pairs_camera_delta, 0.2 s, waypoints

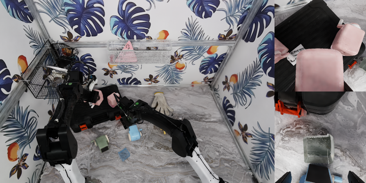R -40 188 908, -14 43 89, 85 -42 33, 80. L -254 34 866, 21 18 96, 95 20 -25, 54. Camera 872, 0 -67 -74

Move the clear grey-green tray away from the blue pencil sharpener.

R: position x=-2 y=-2 z=-1 rotation rx=+0.1 ry=-0.5 rz=+0.2 grip=+1 | L: position x=-21 y=+9 z=+36 rotation rx=+0.4 ry=-4.9 rz=-2.4 grip=-41
